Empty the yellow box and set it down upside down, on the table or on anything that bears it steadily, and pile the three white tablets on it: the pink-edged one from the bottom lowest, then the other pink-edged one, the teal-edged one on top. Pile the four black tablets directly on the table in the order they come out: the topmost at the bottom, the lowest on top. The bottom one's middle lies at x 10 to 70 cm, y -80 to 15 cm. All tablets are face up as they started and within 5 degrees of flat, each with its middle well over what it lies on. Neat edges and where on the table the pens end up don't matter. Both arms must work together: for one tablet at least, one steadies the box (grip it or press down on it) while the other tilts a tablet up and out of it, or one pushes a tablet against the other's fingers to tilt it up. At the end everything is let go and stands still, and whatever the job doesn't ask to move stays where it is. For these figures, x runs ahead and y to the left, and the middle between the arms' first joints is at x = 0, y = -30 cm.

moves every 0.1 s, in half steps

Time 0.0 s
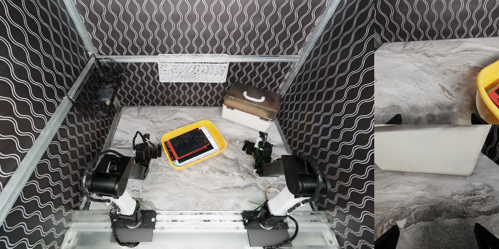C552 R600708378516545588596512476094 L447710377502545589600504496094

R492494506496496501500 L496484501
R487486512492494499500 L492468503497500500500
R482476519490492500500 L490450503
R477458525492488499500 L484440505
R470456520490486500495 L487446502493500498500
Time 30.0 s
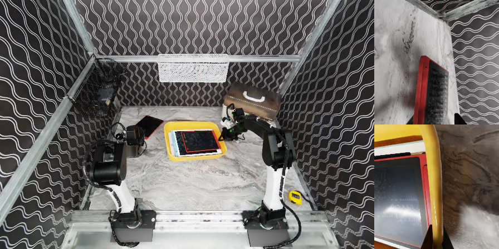C552 R551712384449586507585550516009 L429706396489553584515417554051

R506488478499502456493 L530476420453518521509
R506490478497502460493 L570472434449536529520
R507490480497504462493 L604476451447552533516
R510494480494504469493 L619502458441560537520
R513496480493504475493 L617526449436562541513
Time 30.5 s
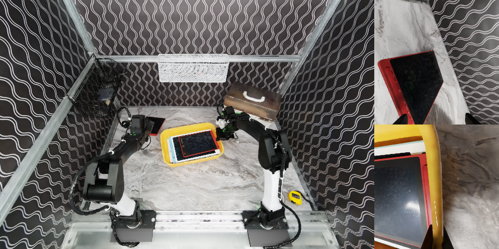C552 R547710383469594511594529518009 L447688393503563578542429556081

R517502482493504480493 L614542441434564542513
R522504483494502482493 L610556439434564545507
R526508485494502482493 L607574436431564548506
R530510487494502482493 L605582433432566549500
R530510487494502482493 L601582431435566550500
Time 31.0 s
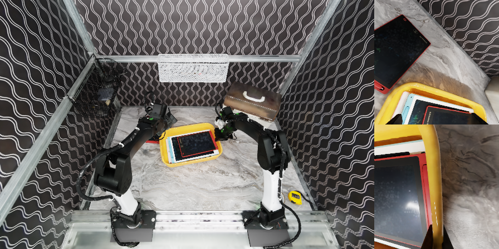C552 R546710382470595511594528517008 L476684390517579558577452542092

R530510487494502482493 L598578431437566550500
R530510487494502482493 L596576432439568552500
R530510487495502484493 L594576432439568552500
R530510487495502484493 L546574435448548544500
R530510487494500485493 L497574440457526535500
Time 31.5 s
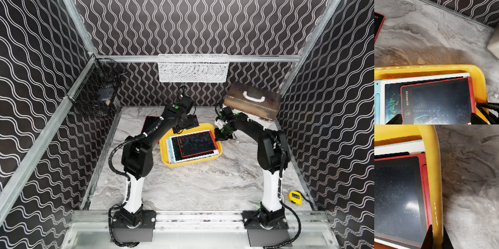C552 R546710382470595511595528517008 L502686386520591535595474514092

R528510487494500485493 L461568442465510529500
R528510487495500486493 L454558459471502525500
R526508488493502488493 L463552471477502523500
R526508488494500489493 L468550474480502520500
R524508489494500492493 L471546479483500518500
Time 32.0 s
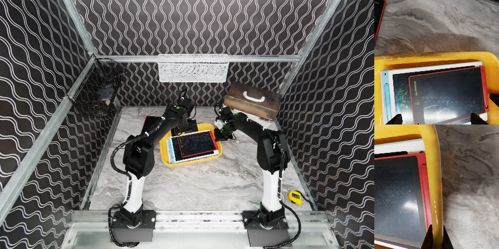C552 R546711382473596511595525517008 L499690382515595526598482512092

R523508490495500494493 L476534485487498512500
R517508490495500494493 L483520490492498509500
R514508489495500496493 L490512493495498506500
R514508489495500496493 L496506495
R514508489496500495493
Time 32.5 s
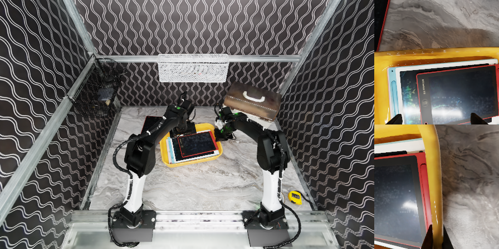C552 R546711382474596511596524517008 L496693380509597522598487514092

R514508489496500495493
R514508489495500496493
R513508490495500496493
R514508489495500496493
R513508490495500496493
R513508490495500496493
R513508490495500496493
R513512490498504491493 L492516496494498495500
R514516492502508489493 L483532490485496494500
R514516492502508489493 L480548483479494489500
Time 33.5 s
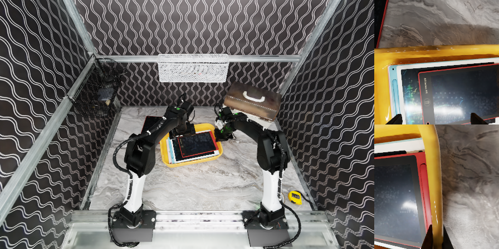C552 R547711381475596511596523516008 L495696379509598519598488515092

R518516494502508489493 L476550485476492485500
R514516499501506492493 L486566488480496487500
R514516499501506494493 L499578496490498490500
R513514500501506494493 L509570498496502491500
R512514499501506494493 L512558503500502493500
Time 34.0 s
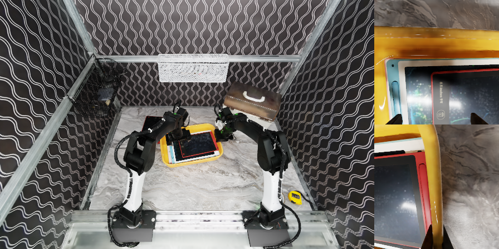C552 R547711381477597511596521516008 L491710376511599509597488520092

R512514499501506494493 L514542509504502492500
R512514499501506494493 L513532510504502492500
R512514499501506494493 L510530507502502493500
R512514499501506494493 L511520504501502494500
R513514500501506494493 L512520503
R510514500501506494493 L524514505
R506514498501506494493 L533510507
